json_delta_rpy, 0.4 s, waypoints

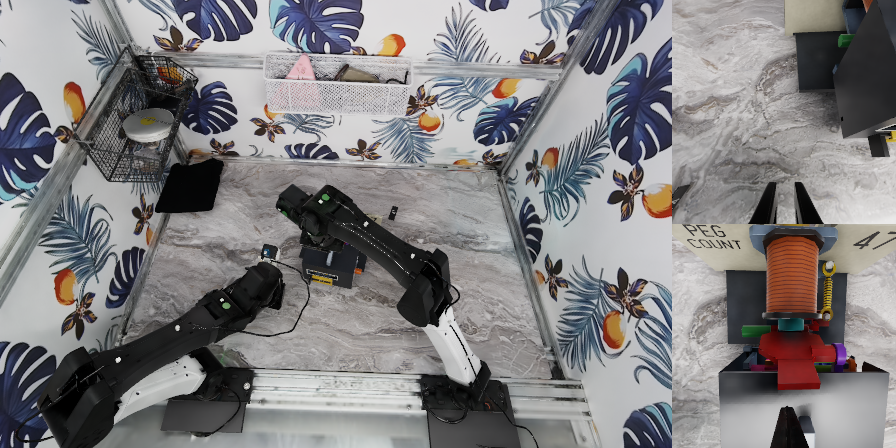R 318 39 173, 33 -7 -94, -20 -98 1, 0. L 239 173 107, 70 -14 -70, -21 -98 -2, 11. Camera -144 17 936, 56 0 -83, 3 -100 2

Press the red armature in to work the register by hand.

{"right": {"position": {"x": 3.5, "y": -0.5, "z": -12.5}, "rotation": {"roll": 0.0, "pitch": -1.5, "yaw": -0.8}}, "left": {"position": {"x": 0.5, "y": -0.4, "z": -0.5}, "rotation": {"roll": 0.0, "pitch": 0.5, "yaw": -0.3}, "grip": 0.11}}
